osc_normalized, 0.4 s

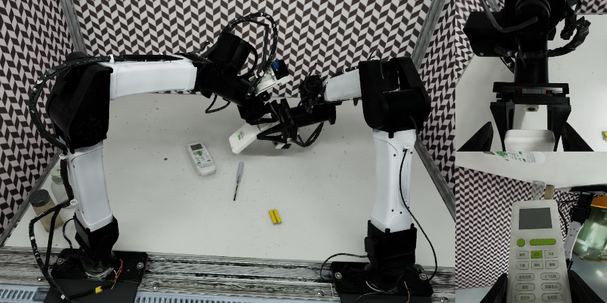R 333 -41 162, -22 96 -18, -94 -26 -22, 55. L 327 -65 227, 35 -71 -61, -93 -27 -23, 66. Camera -393 4 707, 75 4 -66, 5 -100 0

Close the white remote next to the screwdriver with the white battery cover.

[0.000, 0.000, 0.000, 0.000, 0.000, 0.000, 0.72, 0.000, -0.004, 0.002, 0.001, 0.005, -0.002, -0.05]
